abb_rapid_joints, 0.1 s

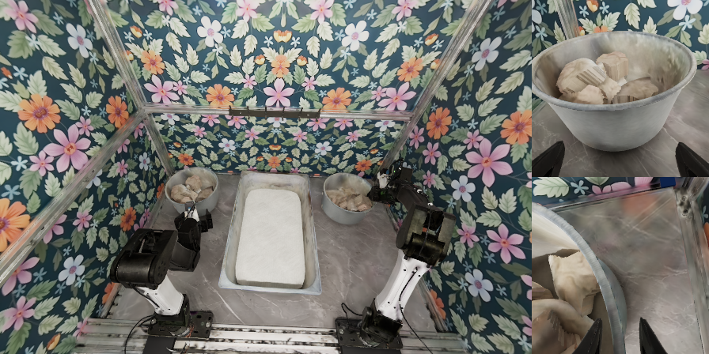R joints -21 121 95 -30 -16 -8, 515 -450 102, 58 9 -81, -8 -98 -16, 30. L joints 0 94 16 64 -16 -1, 376 344 105, 93 25 -26, 24 -97 -5, 92. Camera -118 34 865, 69 2 -72, 4 -100 1
T_ROB_R: MoveAbsJ [-20.8,121.1,95.3,-30.4,-16.4,-7.7], vmax, fine, tool0;
T_ROB_R: g_MoveTo 29.6;
T_ROB_L: MoveAbsJ [0.4,94.4,15.6,64.1,-15.7,-1.3], vmax, fine, tool0;
T_ROB_L: g_MoveTo 92.4;

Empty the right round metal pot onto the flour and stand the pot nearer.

T_ROB_R: MoveAbsJ [-20.3,121.6,95.9,-29.1,-15.4,-6.7], vmax, fine, tool0;
